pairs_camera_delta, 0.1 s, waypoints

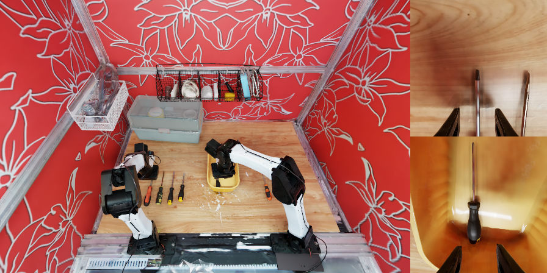R 78 205 898, -7 65 76, 99 -5 13, 37. L -286 218 958, 1 51 86, 100 0 -1, 40. Camera 892, 0 -65 -76

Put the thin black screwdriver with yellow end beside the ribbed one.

R: position x=-9 y=+24 z=+26 rotation rx=+0.5 ry=-0.8 rz=-0.1 grip=+1 | L: position x=-1 y=-16 z=-20 rotation rx=+0.2 ry=-0.6 rz=+0.5 grip=+1
